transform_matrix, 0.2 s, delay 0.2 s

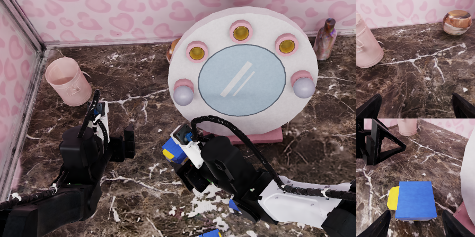R 333 113 65, 53 68 -51, 79 -62 0, 72. L 396 298 74, 87 0 -48, -3 -100 -5, 92. Camera 4 1 856, 47 15 -87, 7 -99 -13
right matrix: 0.311 0.788 0.532 0.333 0.401 -0.616 0.678 0.113 0.862 0.003 -0.507 0.065; gripper: 0.072
left matrix: 0.484 -0.035 0.875 0.396 -0.063 -0.998 -0.005 0.298 0.873 -0.052 -0.485 0.074; gripper: 0.092

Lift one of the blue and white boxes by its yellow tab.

right matrix: 0.315 0.785 0.534 0.339 0.402 -0.619 0.674 0.120 0.860 0.002 -0.511 0.058; gripper: 0.065
left matrix: 0.483 -0.035 0.875 0.396 -0.063 -0.998 -0.005 0.298 0.873 -0.053 -0.485 0.074
